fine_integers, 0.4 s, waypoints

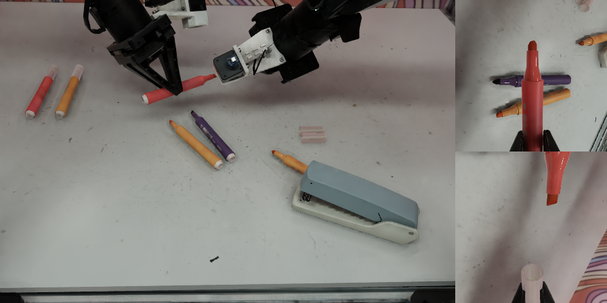R 380 -61 73, 52 37 -77, 63 44 64, 14. L 314 69 78, -24 -52 -82, -69 -50 51, 14. Camera -142 9 411, 70 -4 -71, -2 -100 3
38002,-6125,7268,12430,23959,8646,1403,31443,6936,7826,23062,-10624,15,1434

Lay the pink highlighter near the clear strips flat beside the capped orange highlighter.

38867,-3074,9507,10888,23146,10840,0,31050,7684,9936,22898,-9145,444,0
